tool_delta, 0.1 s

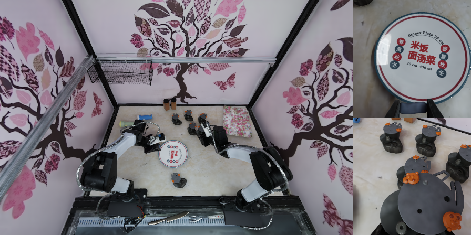R 179 806 510, -42 56 71, 86 1 51, 55. L -105 801 415, 63 77 11, 16 2 -99, 29. Camera 903, 1 78 63, 100 -1 0

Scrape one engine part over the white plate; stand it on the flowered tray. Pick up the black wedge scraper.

R479431489531498479459 L535520487507527488471
